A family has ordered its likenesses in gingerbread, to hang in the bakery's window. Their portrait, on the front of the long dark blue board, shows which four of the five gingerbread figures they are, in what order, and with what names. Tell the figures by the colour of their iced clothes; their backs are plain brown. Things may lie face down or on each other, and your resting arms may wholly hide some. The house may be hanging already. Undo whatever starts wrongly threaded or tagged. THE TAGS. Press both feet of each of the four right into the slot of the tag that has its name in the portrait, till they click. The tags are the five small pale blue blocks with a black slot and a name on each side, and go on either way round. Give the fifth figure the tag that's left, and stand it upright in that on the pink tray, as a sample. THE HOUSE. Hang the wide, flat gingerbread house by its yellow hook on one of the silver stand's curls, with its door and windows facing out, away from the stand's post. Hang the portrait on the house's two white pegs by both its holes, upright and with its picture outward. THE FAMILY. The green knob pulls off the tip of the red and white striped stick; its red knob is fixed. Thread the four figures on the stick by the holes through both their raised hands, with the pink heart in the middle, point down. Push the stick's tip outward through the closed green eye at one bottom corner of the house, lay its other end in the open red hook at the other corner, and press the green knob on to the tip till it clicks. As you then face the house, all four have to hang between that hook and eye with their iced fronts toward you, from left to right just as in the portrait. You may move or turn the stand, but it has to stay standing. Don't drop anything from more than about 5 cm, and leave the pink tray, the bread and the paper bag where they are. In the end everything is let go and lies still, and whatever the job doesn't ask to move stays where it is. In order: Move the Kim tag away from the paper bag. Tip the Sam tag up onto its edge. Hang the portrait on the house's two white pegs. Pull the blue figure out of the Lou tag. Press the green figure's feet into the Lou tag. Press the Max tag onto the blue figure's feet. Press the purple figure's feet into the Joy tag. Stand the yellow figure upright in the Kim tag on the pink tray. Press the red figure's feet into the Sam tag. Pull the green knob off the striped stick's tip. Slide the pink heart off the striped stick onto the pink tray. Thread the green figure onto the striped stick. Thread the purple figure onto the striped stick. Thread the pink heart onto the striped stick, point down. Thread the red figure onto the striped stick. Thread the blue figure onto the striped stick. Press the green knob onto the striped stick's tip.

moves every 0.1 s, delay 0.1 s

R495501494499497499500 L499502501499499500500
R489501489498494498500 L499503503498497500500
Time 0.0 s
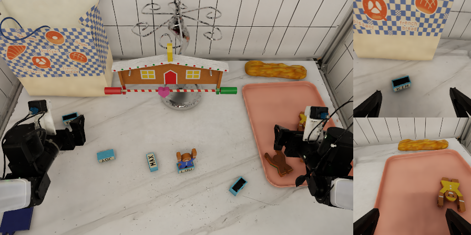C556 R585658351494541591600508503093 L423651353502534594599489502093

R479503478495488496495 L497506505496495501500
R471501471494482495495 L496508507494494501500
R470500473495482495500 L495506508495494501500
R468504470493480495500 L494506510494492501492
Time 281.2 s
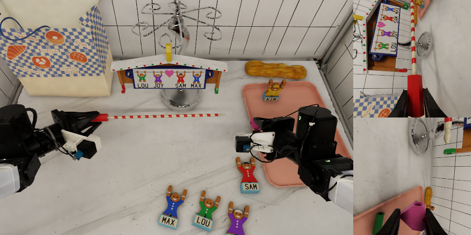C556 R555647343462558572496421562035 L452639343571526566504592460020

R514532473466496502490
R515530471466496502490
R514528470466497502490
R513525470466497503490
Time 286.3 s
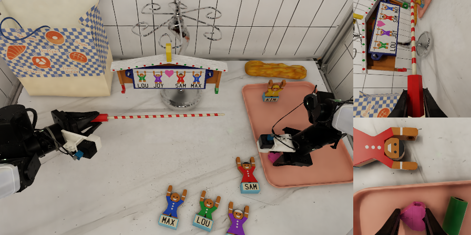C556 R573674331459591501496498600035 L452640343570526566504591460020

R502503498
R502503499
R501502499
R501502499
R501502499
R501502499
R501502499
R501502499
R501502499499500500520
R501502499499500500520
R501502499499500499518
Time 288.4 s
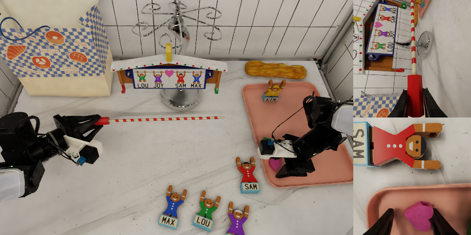C556 R573675323460591488495511599053 L452644343571521568504594466020

R496460517508509498500 L500480503528502499490
R488466516509517496500 L500476502526502499490
R480473511508523495500 L499475501521502500490
R475479509507527495500 L499480500514501500490
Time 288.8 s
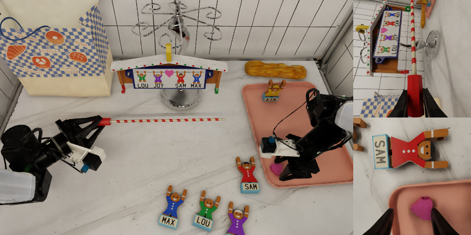C556 R572669319462591484503518598053 L453644344572507569505599485020

R474482514508529494500 L499485500509501500490
R475483519509531494500 L498491500505500500490
R475482522510531494500 L498495500
R474482522510532495500 L498497500
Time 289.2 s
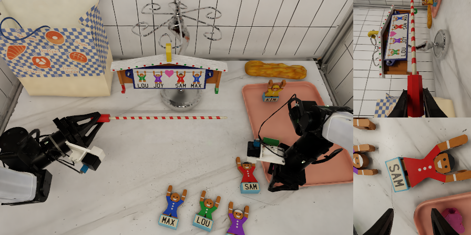C556 R564669312469593483527526593053 L453640344573500569505600494020

R473482521510532496500 L498498500
R472482521511533496500
R470482521511533497500
R469482521511533497500
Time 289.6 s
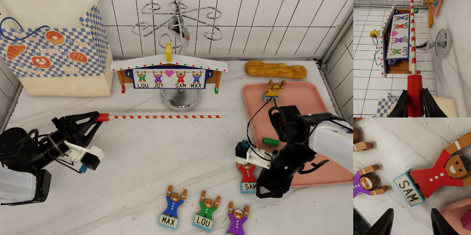C556 R558669307477596484553526581053 L452639344573500569505600495020

R467482520510533498500
R466482520510533499500
R465482518510533500500
R464482517510533500500
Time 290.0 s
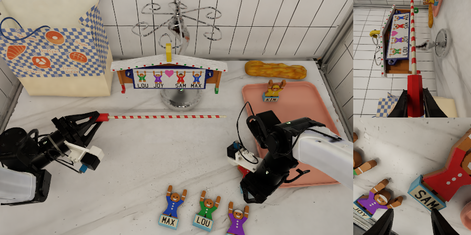C556 R551669303485598485575521562053 L452639344573500569505600495020

R463482516509533501500
R462482515509533501500
R461482514508534502500
R458482514508533502500
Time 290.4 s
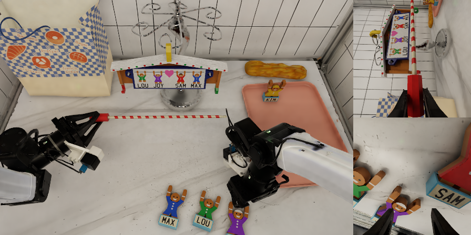C556 R544669298493599485592513536053 L452640344573500569505600495020

R456482514507533503500
R455483514506533503500
R455483512506533503500
R456484512506532504500
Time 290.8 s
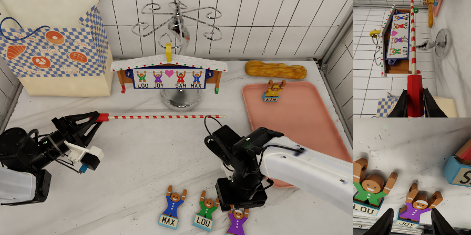C556 R537669294498598483599504509053 L452640344573500569505600495020

R462484514507525506500
R464484515507522507500
R464484515507519508500
R463484515507517509500
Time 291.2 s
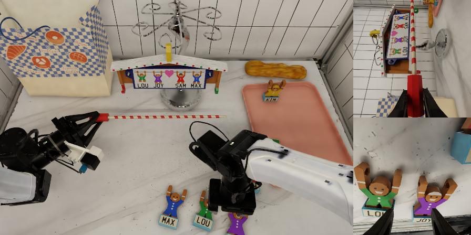C556 R533669292502598481599496488053 L452640344573500569505600495020

R463484515507515509500
R466484515507513510500
R465485515507511511500
R466485514507511511500
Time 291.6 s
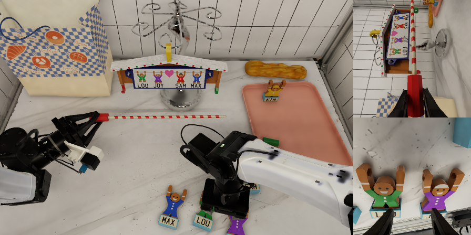C556 R531669290504598481597492477053 L452640344573500569505600495020

R465485514506511511500
R466485515507509512500
R468484516507506513500
R470485517508504513500
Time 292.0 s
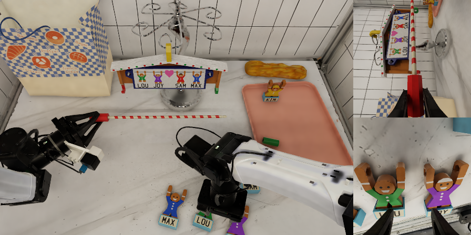C556 R529669289505598480595489470053 L452640344573500569505600495020

R470485517508502513500
R470485518508502513500
R471485518508501514500
R475487517507501512500
